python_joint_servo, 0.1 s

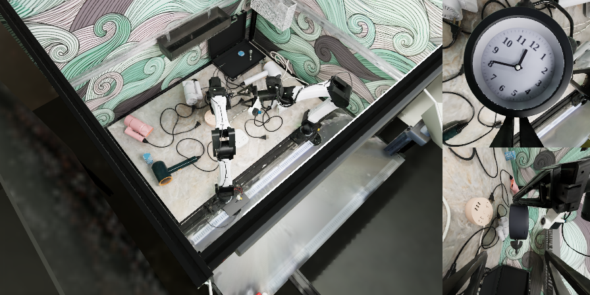R joints 31 71 33 21 -16 -94, 311 -67 200, 65 70 -28, 19 20 96, 89. L joints -33 106 100 -68 12 -8, 322 48 181, 11 -33 -94, -47 -85 25, 6. Camera -303 601 1401, 34 -30 -89, -64 -77 1
right.servo_j([0.535, 1.242, 0.570, 0.369, -0.288, -1.647])
right.gripper.move(0.089)
left.servo_j([-0.580, 1.852, 1.743, -1.179, 0.216, -0.141])
left.gripper.move(0.006)

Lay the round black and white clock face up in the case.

right.gripper.move(0.090)
left.servo_j([-0.586, 1.881, 1.778, -1.197, 0.230, -0.114])
left.gripper.move(0.000)
